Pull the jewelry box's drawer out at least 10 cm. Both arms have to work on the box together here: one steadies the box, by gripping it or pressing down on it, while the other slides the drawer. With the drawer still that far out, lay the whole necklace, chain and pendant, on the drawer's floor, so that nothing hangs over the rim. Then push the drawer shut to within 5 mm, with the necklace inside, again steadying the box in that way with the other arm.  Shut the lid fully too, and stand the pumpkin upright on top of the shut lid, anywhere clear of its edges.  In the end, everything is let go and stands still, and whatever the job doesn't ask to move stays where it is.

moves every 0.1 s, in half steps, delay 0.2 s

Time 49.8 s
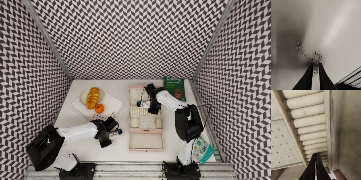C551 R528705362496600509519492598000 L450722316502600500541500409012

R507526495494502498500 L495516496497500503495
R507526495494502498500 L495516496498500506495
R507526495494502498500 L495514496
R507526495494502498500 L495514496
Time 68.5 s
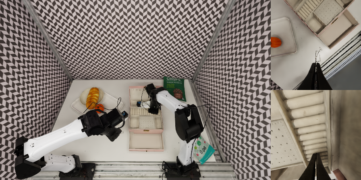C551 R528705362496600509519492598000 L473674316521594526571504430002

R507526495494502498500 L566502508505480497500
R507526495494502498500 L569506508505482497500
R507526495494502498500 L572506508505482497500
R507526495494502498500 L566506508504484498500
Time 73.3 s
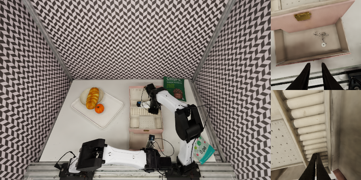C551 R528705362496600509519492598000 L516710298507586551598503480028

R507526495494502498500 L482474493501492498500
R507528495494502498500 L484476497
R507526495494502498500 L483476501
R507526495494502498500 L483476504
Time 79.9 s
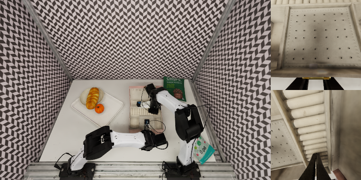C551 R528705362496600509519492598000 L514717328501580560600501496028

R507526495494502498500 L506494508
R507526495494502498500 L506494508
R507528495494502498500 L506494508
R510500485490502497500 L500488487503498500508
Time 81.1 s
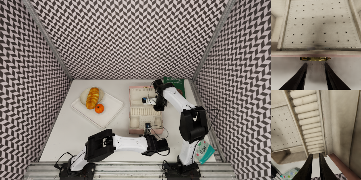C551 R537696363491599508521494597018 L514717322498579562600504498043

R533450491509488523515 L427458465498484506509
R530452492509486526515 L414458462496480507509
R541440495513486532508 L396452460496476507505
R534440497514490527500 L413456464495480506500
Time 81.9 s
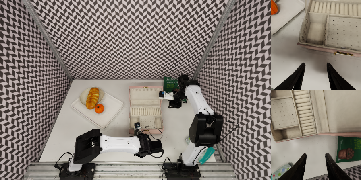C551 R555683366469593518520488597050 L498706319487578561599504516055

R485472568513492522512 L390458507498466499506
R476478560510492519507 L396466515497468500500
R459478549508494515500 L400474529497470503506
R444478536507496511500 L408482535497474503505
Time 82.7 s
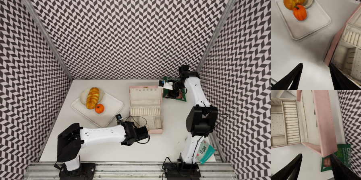C551 R549676384456586526515478596067 L475697329473577557589498545067

R464464506527496517495 L436494545496486502500
R470454501526498516500 L446494530496490502500
R473438485534494518494 L448496527495492503505
R476436467539492519494 L446496528495492503505
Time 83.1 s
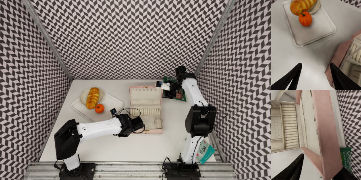C551 R546678385453584528516476596059 L468696339468577555584497554072

R480442446537490521500 L438496540493488505500
R480442462531490519500 L446496528495490503500
R477448462534486518500 L453494525495492503505
R478458458537484518500 L455494532493492502505
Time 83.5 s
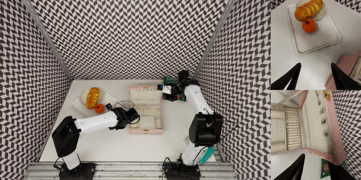C551 R545675378449578537516466593054 L460696347462577552580498560076

R478466442541482519500 L447494544493488502500
R479458459536484517500 L457496532493490502500
R484458469541486513500 L463504529493492502506
R492468470542488512500 L463508532492492504506
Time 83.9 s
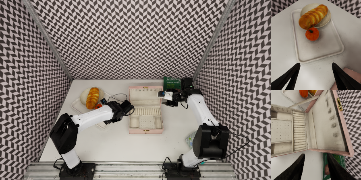C551 R543675369443570542514457589054 L451694356458576549574498567081

R493482452544488510500 L456506547493488502500
R493472468538490508500 L463506534492490501500
R492468475543488508500 L472520531496494499500
R493478474546488507500 L477536533497496497500
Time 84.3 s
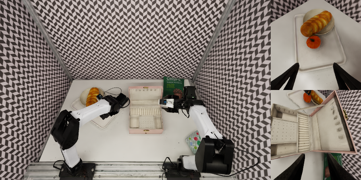C551 R542676361438562548512447584054 L444694365453576545568498573086

R497492461546490507500 L480548543500496494500
R496494458556490505500 L471562525493498499500
R497492461566488503500 L470568501487502503500
R498506462567490501500 L487554481485504503500
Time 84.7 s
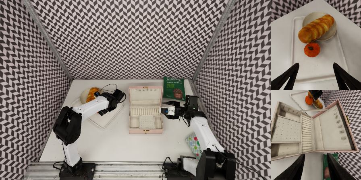C551 R542679355435553555511435576054 L438698373451575544564497576086

R499512467568492500500 L499540476486506501500
R495516472561492499500 L507524480490504499500
R494514476555492499500 L505518478491504498500
R498498480546492502500 L504518477490504499500
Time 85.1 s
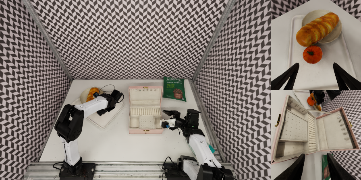C551 R543689345434540563510421560054 L435703374450575543564500577086

R503488481539492504500 L503520474490504499500
R509488476522492505500 L504516477491502498500
R510496466508492506500 L506510484493502496500
R517494470503498503500 L505502491
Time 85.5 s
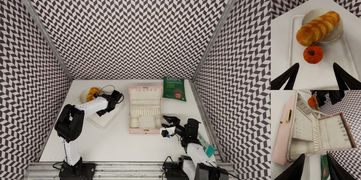C551 R543694341433529568510413548053 L435705373449576541565501576086

R522494471503502500500 L504500493
R529490480504512498500 L503498497
R533486489504518498500 L503496497
R531482494506520500500 L501496498
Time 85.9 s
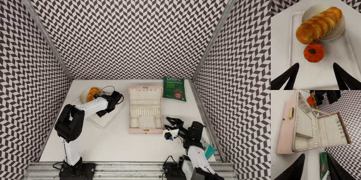C551 R548693338435528571512412545053 L435706372451577540565502576086

R528488498503518500500 L501494498
R527492499500518503500 L500494500
R524494499497516503500 L500494500
R521490500500514503500 L502494501
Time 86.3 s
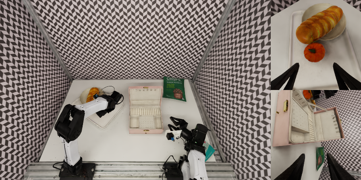C551 R553690338443526578513409539053 L435706372451578540565502576086

R520490498500514503500 L502494501
R520488501502514501500 L502496501
R520486501502514501500 L502496501
R517488501502512501500
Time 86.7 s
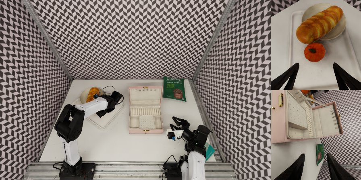C551 R556689338448526582516409539053 L435706372451578540565502576086

R513490500502508501500
R507490501503506503500
R504490501
R503488503
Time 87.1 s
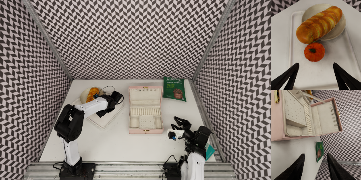C551 R558689338452526584518409538053 L435706372451578540565502576086

R503490503
R503492503
R502494501
hold
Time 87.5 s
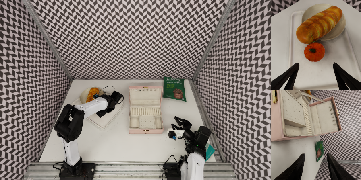C551 R558688338452525584519409538053 L435706372451578540565502576086

hold
hold
hold
hold
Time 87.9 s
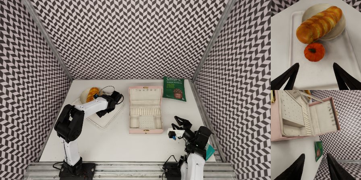C551 R559687338453524585520409537053 L435706372451578540565502576086

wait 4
R499498517485496508500
R495494535472492515500
R496484551461490522500
R492474559457488524500
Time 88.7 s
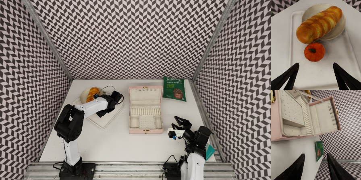C551 R559688339452526584521411540053 L435706372451578540565502576086

R491474555455490525500
R486480551453488528500
R484482547450488529507
R483482546447488532507
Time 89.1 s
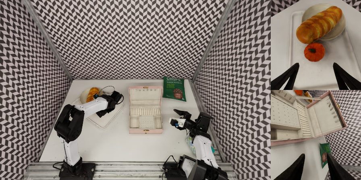C551 R558685349444537574528424559053 L435706372451578540565502576086

R480480543447486532506
R476480538446486533500
R475478536446484536500
R472478534445484538500
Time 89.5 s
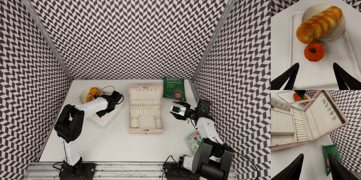C551 R559682360436546562532443576061 L435706372451578540565502576086

R472474531444484539506
R470472530444484539506
R468470528443484541505
R467470527443484541500
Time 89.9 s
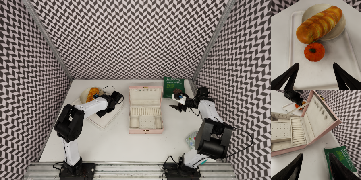C551 R558678370427549547534466588065 L435706372451578540565502576086

R464474530448484537500
R462476533456484534500
R446478536477488525500
R432478537493492518500
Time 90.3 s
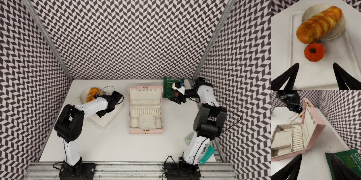C551 R557675381418548532531490595068 L435706372451578540565502576086

R441480521498496514500
R435480521501498511500
R431482518499500510500
R438478490506500508494
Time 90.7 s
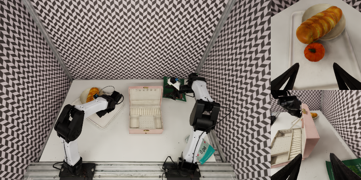C551 R549675387415546526527495596068 L435706372451578540565502576086

R447466464516498503494
R462460442528494498489
R485456443539496494492
R496466436546496489494
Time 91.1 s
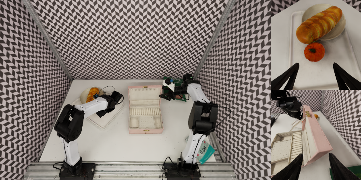C551 R541676384414544527527494596062 L435706372451578540565502576086

R496476426550494487500
R500488419550492484500
R503498419549490481500
R507508423551490480500
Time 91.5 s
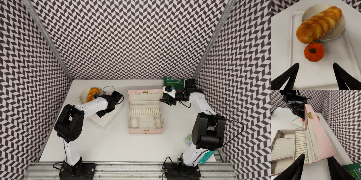C551 R540672372417543535526474593055 L435706372451578540565502576086

R508516426551490477500
R508526431552492476500
R510532438554494472500
R510542451554494470500
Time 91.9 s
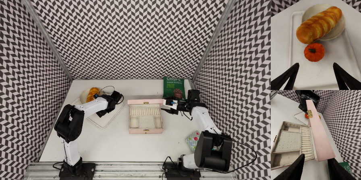C551 R541675358420542542519451585055 L435706372451578540565502576086

R509550461554496467500
R504554470546494470500
R502556470539494475500
R504544477529496480500
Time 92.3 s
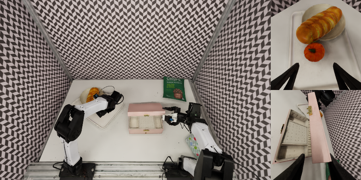C551 R542684347425542551510431572054 L435706372451578540565502576086

R507534480524496484500
R511514478514494493500
R513504469503494500500
R517498473502494501500
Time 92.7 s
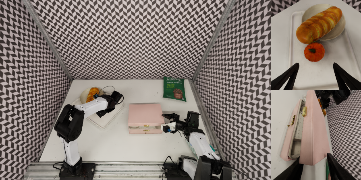C551 R542693342428543555502423564054 L435706372451578540565502576086

R519494474504494501500
R524486486506500500500
R527478496507504501500
R524472502507506501500
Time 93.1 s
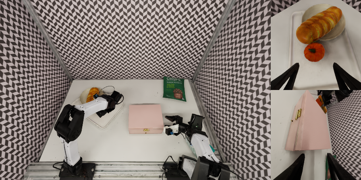C551 R548695340431544557502422563054 L435706372451578540565502576086

R513474503506502502500
R510474503505502504500
R510476503503504505500
R512474505503504505500
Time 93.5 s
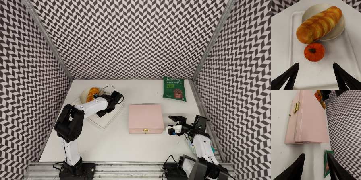C551 R552694340435544562504421561054 L435706372451578540565502576086

R510474506503504505500
R510474506500504506500
R510474506500506506500
R510474506500506506500
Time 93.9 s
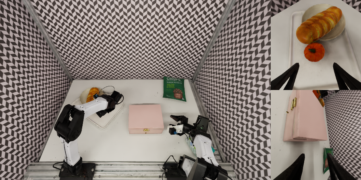C551 R555693341438544565506420560054 L435706372451578540565502576086

R505478504500504506500
R502482504
R500484503
R500484503
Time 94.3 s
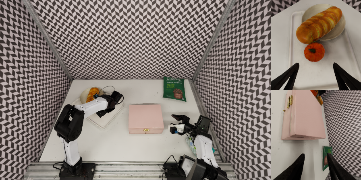C551 R557692341440543567509420560054 L435706372451578540565502576086

R500484503
R497484503
R497486503
R496492499
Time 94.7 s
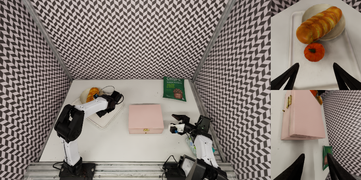C551 R557691341440543568510420559054 L435706372451578540565502576086

R496496499
R495498496
hold
hold
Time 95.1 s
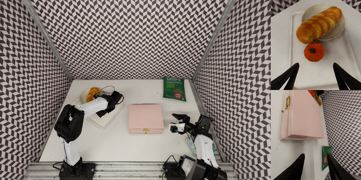C551 R557690342440543567510420559054 L435706372451578540565502576086

hold
hold
hold
L490512518507500498500
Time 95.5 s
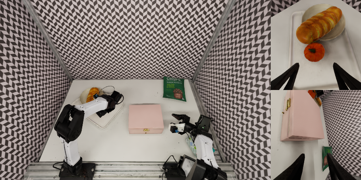C551 R557690341439542567511420560054 L435706372451578540565502576086

L483524533511500496500
L481524529509500495500
L472534524
L472540518500502500500
L473544514
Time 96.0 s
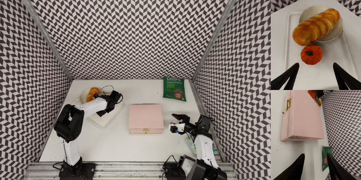C551 R557690341439542567511420560054 L435707375453577544565497576087

L479542509496502502500
L482542503492502504500
L483544499489502504500
L480548496488502505500
